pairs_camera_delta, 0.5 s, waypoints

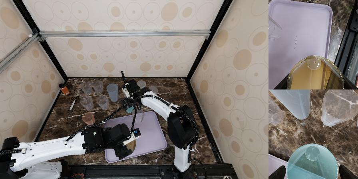R -33 86 817, -29 24 93, 82 -43 37, 93. L -33 286 625, 47 42 78, 35 72 -60, 83. Camera 798, 1 -64 -77

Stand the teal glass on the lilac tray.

R: position x=-4 y=+2 z=+11 rotation rx=+0.0 ry=-0.1 rz=+0.0 grip=-13 | L: position x=-1 y=-2 z=-2 rotation rx=+0.3 ry=+0.4 rz=-0.3 grip=-4
